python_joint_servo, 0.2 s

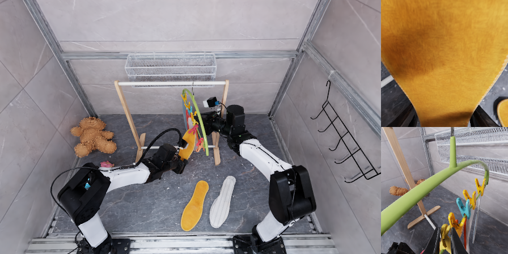R joints 17 93 68 14 -36 1, 443 -72 303, 60 78 -16, 78 -62 -13, 14. L joints -41 101 54 6 -2 0, 358 0 100, 59 -48 -65, -63 -77 -1, 59. Camera -130 -33 895, 66 -1 -75, -2 -100 0
right.servo_j([0.304, 1.631, 1.178, 0.249, -0.623, 0.009])
right.gripper.move(0.014)
left.servo_j([-0.717, 1.756, 0.946, 0.098, -0.039, 0.001])
left.gripper.move(0.059)

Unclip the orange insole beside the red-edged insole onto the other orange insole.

right.servo_j([0.304, 1.628, 1.197, 0.224, -0.623, 0.011])
left.servo_j([-0.732, 1.643, 0.981, -0.262, -0.079, -0.010])
left.gripper.move(0.054)
